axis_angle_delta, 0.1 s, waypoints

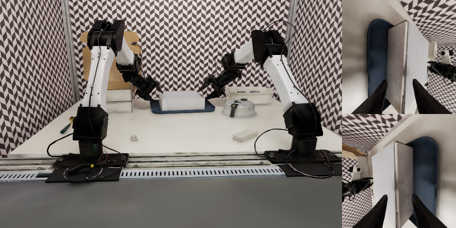R 547 -105 69, 28 73 -63, 3 -66 -75, 48. L 521 127 67, 43 -64 -64, 11 -66 74, 48. Camera -633 101 340, 95 -3 -30, -4 -100 0

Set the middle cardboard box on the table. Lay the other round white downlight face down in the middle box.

right position: -5.1 -2.8 5.0; rotation: -0.78 0.10 -0.62 13.1; gripper: 5.4
left position: -0.9 4.0 7.0; rotation: 0.87 -0.49 0.00 4.7; gripper: 3.5
